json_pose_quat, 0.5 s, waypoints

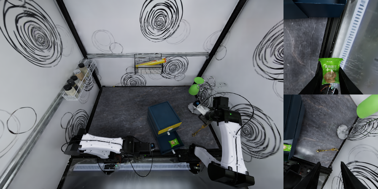R 200 -359 268, 46 -12 -88, 52 -77 38, 50. L 1 80 110, 3 -25 -97, -96 -27 4, 38. Camera -129 73 893, 65 -1 -76, -1 -100 0
{"right": {"position": [0.200, -0.359, 0.268], "rotation": [0.137, 0.918, 0.312, 0.204], "gripper": 0.050}, "left": {"position": [0.001, 0.080, 0.110], "rotation": [0.090, 0.792, -0.598, 0.086], "gripper": 0.038}}

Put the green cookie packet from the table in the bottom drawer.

{"right": {"rotation": [0.138, 0.918, 0.312, 0.204]}, "left": {"position": [-0.003, 0.052, 0.129], "rotation": [0.110, 0.803, -0.570, 0.133], "gripper": 0.036}}
